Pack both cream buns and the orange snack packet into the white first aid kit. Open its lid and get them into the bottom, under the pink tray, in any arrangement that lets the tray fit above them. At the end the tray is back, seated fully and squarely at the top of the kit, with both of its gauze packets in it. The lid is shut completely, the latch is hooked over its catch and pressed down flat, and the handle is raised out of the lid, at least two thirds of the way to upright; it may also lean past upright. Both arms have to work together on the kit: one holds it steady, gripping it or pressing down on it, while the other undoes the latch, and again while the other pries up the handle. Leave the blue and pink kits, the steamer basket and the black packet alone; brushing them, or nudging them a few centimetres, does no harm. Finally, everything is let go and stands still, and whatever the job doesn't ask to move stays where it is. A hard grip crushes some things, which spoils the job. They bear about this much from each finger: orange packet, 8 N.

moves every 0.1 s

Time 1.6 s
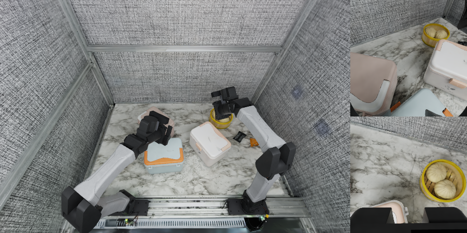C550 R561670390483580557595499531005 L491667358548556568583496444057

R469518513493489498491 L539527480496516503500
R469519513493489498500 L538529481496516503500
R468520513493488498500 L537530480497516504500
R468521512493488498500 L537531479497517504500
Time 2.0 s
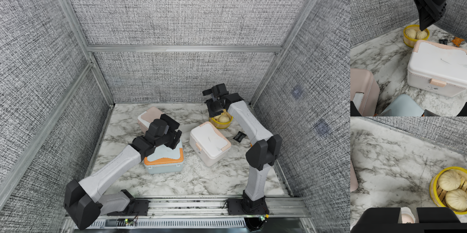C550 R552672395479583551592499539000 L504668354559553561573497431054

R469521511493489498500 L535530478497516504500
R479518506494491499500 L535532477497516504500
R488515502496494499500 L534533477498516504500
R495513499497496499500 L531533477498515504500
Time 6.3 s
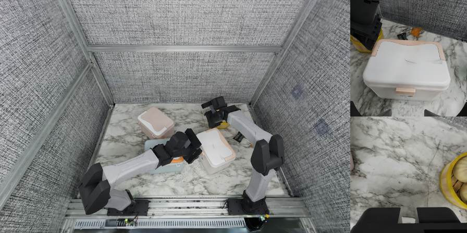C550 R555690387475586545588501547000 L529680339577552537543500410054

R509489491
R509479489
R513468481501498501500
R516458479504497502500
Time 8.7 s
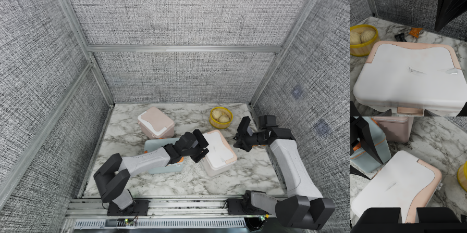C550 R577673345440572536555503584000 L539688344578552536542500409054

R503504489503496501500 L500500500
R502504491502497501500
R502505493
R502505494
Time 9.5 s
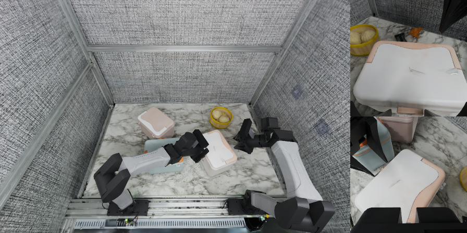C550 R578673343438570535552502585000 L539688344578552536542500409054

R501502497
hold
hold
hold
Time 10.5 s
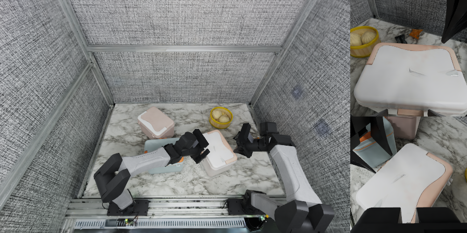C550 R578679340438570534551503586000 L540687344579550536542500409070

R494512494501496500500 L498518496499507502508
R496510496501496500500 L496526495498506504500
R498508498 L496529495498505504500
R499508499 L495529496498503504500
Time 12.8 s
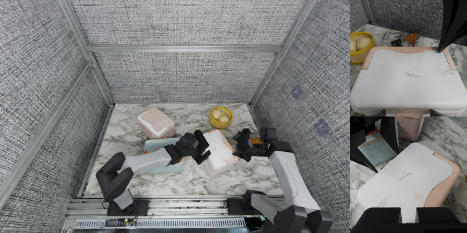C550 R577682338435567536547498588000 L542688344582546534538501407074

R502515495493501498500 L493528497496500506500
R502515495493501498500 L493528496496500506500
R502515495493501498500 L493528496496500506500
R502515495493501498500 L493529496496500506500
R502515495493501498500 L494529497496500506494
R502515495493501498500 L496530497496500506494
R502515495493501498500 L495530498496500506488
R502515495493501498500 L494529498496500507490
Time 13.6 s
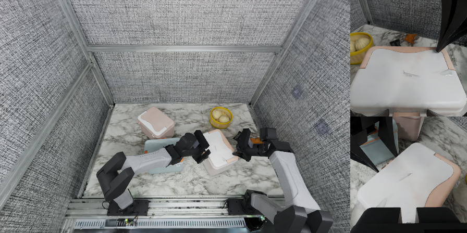C550 R577682338435567537547497588000 L543688344583546533537500407057

R502515495493501498500 L493529498497500507494
R502515494493501498500 L493527499497499507500
R502515494493501498500 L493527498497499507500
R502515494493501498500 L493527498497499506500
R502515494493501498500 L493527498497499507500
R502515494493501498500 L493527498497500507494
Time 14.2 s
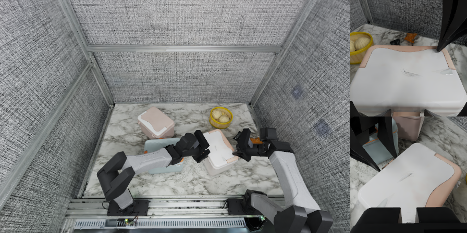C550 R577682338435567537547497588000 L543688344583546533537500407053

R502515494493501498500 L493527498497499507494
R502515494493501498500 L493527498497499507488
R502515494492501498500 L493526498496499506488
R502515494492501498500 L493526497496500506488
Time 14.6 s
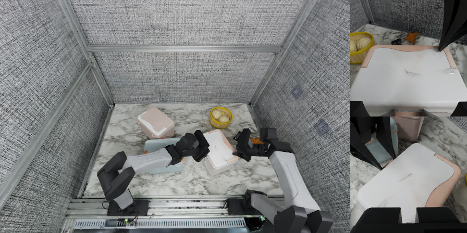C550 R577682338436567537547497588000 L543689344582546534538501407043

R502515494492501498500 L494526496496500506488
R502515494492500498500 L494525496496500506494
R502515494492501498500 L494525496496500506494
R502515494493501498500 L493525495493500513494
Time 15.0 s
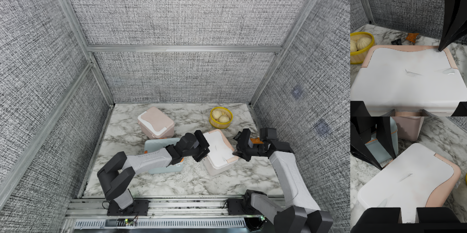C550 R577682339436567537547497588000 L543689344581547534538501407042

R502515494493501498500 L492525494490500520504
R502515494492501498500 L491524495488500524500
R502515494492501498500 L490524494488500525500
R502515494492501498500 L490522495490500526500
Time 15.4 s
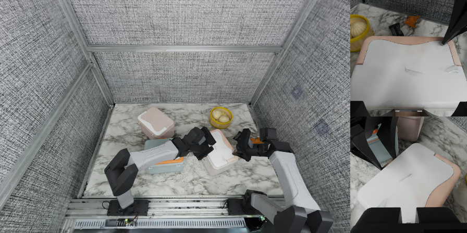C550 R577682338435567537547497588000 L542689344570566528537500407042

R502515494492501498500 L490521495490500526500
R502515494492501498500 L490520495490500526500
R502515494492501498500 L490519495489500526500
R503514495493501497500 L490519496492500519500
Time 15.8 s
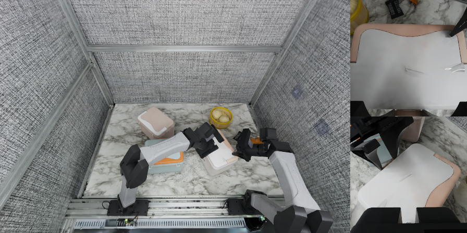C550 R577682338435566537547497588000 L541689344551583521537500407042

R503513495494501497500 L491519497495500511500
R503513495494501497500 L491520496497500507500
R503513495494501497500 L491520495497500507500
R503513495494501497500 L490520495496500508500
R503514495493501497500 L490520495496500508500
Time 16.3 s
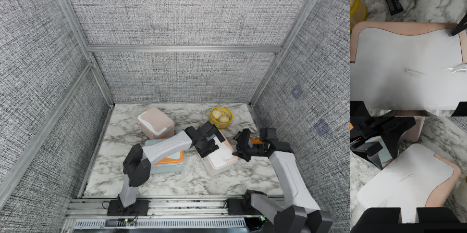C550 R577682338435566537547497588000 L541689344549585520537500407042

R503514495493501497500 L492519496497500507500
R503513495494501497500 L492519496497500506500
R503513495494501497500 L492520496497500506500
R503513495494501497500 L490514495497500506500
R503513495494501497500 L487509494497500507500
R503514495493501497500 L490503495498500504500
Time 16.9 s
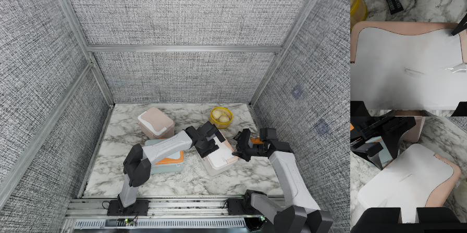C550 R577682338434566536547498588000 L541689343549585520538500407042

R503514495494501497500 L492497496499500502500
R504513495494501497500 L493497497
R504513495494501497500 L493497497
R504513495494501497500 L493498497
R504513495494501496500 L494498497
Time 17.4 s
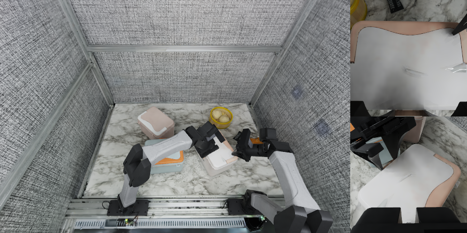C550 R576682338434565536547498588000 L541689343548585520538500407042

R505513496494501496500 L494498497
R505513496494501496500 L494498497
R505513496494501496500 L494498497
R505513496494501496500 L494497498
R505513496494502496500 L495498498
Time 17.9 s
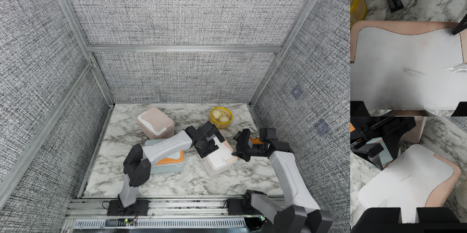C550 R576682338433565536546499589000 L540689343548586520538500407042

R505513496494502496500 L495497498502500495500
R506513496494502495500 L495497498504500489500
R506513496494501495500 L493498496505501485500
R506513496494501495500 L493498496506501483500
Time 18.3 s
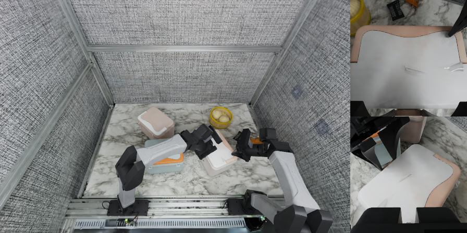C550 R576682338433565536546499589000 L540689343558578525538501408042

R506513496494502495500 L493499496505501484500
R506513496494502495500 L493500496505501485500
R506513496494502495500 L494501496505501485500
R506513496494502495500 L494502496505501486500
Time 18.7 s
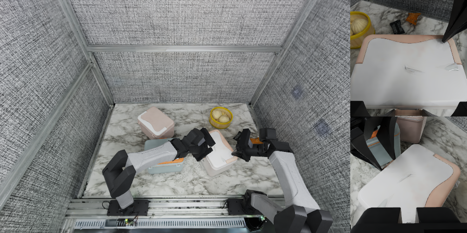C550 R576682338433565536546499589000 L540689343571563530538501408042

R506513496494502495500 L493505496504501488500
R506513496494502495500 L493507496503501489500
R506514496494502495500 L493508496501501493500
R506514496494502495500 L493508496
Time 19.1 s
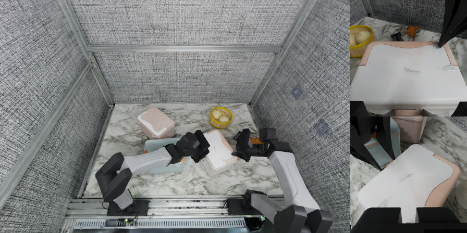C550 R576682338433565536546499589000 L540689343579552533538501407042

R506514496494502495500 L494507496
R506514496494502495500 L494507497
R506514496494502495500 L493507497
R506514496494502495500 L494507497
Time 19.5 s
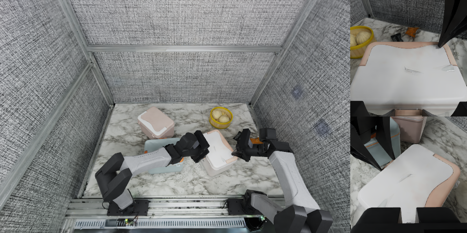C550 R576682338433565536546499589000 L540689343579551533538501407042

R506514496493502495500 L494507497
R506515496493502495500 L494507497
R506514496494502495500 L494507497
R506514496494502495500 L497503498499500501532
R506514496494502495500 L500500500500500500532
R506514496494502495500 L502497502501500499522
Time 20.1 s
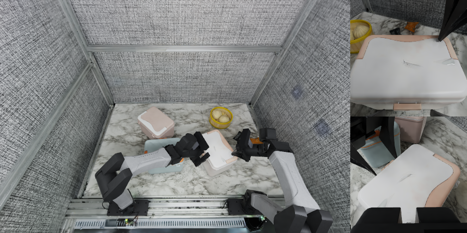C550 R576682338433565536546499589000 L539691342578555532538500407074

R506514496494502495500 L505490505502500497500
R506514496494502495500 L506484505502500497500
R506514496493502495500 L506477505502500497500
R506514496493502495500 L502471504503500496500
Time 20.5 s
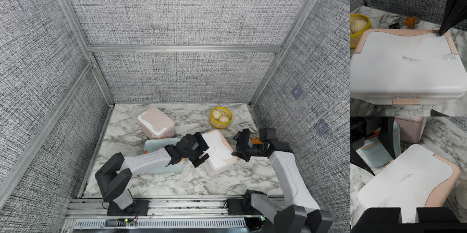C550 R576682338433565536546499589000 L537693340575558530538499407074

R506514496494502495500 L500462504504500494500
R506514496494502495500 L497462503505500493500
R506514496494502495500 L498459504506500491500
R506514496494502495500 L499463505506500491500
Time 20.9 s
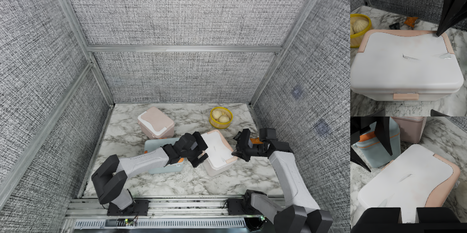C550 R576682338433565536546499589000 L535689339575558530538499408074

R506514496494502495500 L497471503504500493500
R506514496494502495500 L495477501503501494500
R506514496494502495500 L494479500503501495500
R506514496493502495500 L495480500503501495500
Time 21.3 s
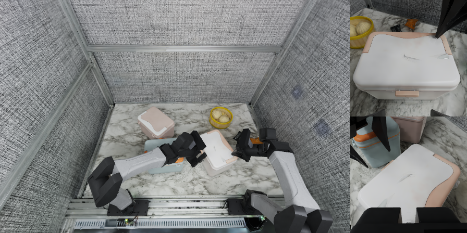C550 R576682338433565536546499589000 L533687339576558531538499408074

R506515496493502495500 L498481501503501495500
R506514496494502495500 L500482503503501495500
R506514496494502495500 L500482503503501495500
R506514496494502495500 L501482503504501495500
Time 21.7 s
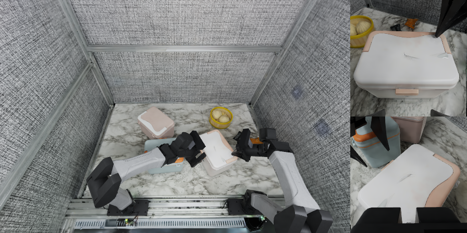C550 R576682338433565536546499589000 L532687339576558530538498408074

R506514496494502495500 L501482503504501495500
R506514496494502495500 L501484503503501495500
R506514496494502495500 L502489503502501496500
R506515496493502495500 L501495501
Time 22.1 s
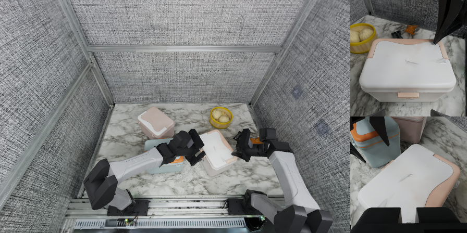C550 R576682338433565536546499589000 L532683339578554531538499407074

R506514496493502495500
R506514496494502495500
R506514496494502495500
R506514496494502495500
R506514496494502495500
R506514496494502495500
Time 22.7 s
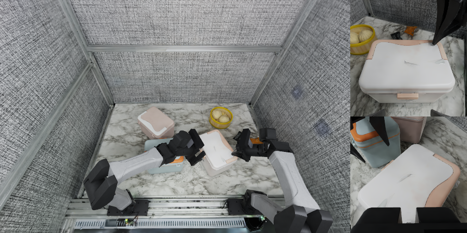C550 R576682338433565536546499589000 L533683339579553531537499407074

R503506499494502495500 L498498510500499501466
R500498502493502495500 L497495520500498501466
R501484503493501497500 L497492526500498501460
R502470505494501500500 L502489528501499500477
